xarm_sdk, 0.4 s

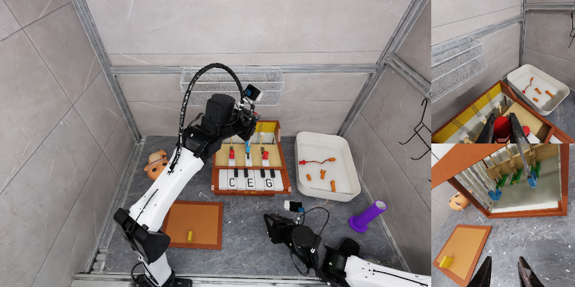R 226 -61 138, 78 51 -36, 31 -82 -47, 31. L 414 21 448, 72 -64 -28, -68 -73 -9, 17. Camera -102 92 877, 67 7 -73, 8 -100 -2
right.set_servo_cartesian([226.2, -61.1, 137.9, -127.3, -53.4, -25.7])
right.set_gripper_position(282)
left.set_servo_cartesian([414.2, 21.1, 447.8, -161.1, -73.0, -61.2])
left.set_gripper_position(150)

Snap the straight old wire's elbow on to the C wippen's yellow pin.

right.set_servo_cartesian([225.8, -65.2, 117.5, -131.1, -59.0, -24.3])
right.set_gripper_position(291)
left.set_servo_cartesian([414.1, 21.0, 453.1, -158.5, -74.1, -63.9])
left.set_gripper_position(0)
